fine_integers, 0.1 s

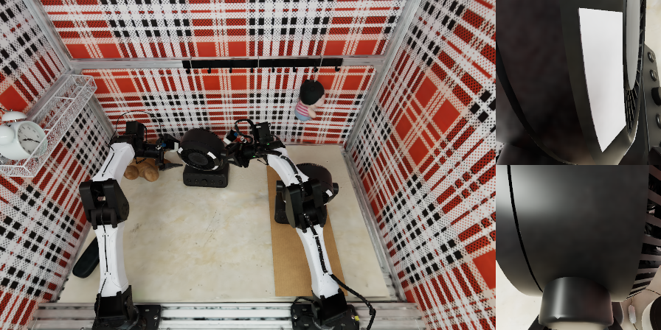R 538 10 167, 17 88 -43, 98 -19 0, 35. L 561 211 159, 30 -81 -51, -89 -4 -46, 89. Camera -109 -80 902, 63 1 -77, 0 -100 -1
53812,1002,16666,-17008,-14023,-10730,3547,56093,21097,15875,15691,-19233,13439,8895

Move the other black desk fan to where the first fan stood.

53228,996,17081,-16073,-15222,-11183,0,53951,21671,16308,16174,-18845,12460,7989
